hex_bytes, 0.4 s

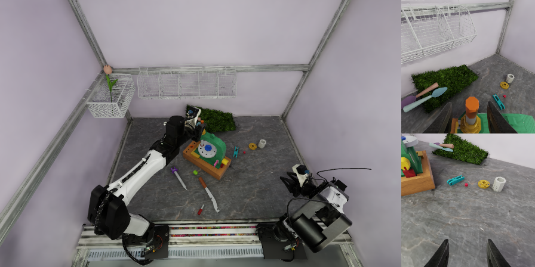R 415 758 341, -47 41 78, 85 -1 52, 42. L -3 565 516, 56 27 78, 82 -1 -58, 40. Camera 888, 0 78 63, 100 0 0

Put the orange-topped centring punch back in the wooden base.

8008008008008008008837AF8078657FD7CC7FB8E5
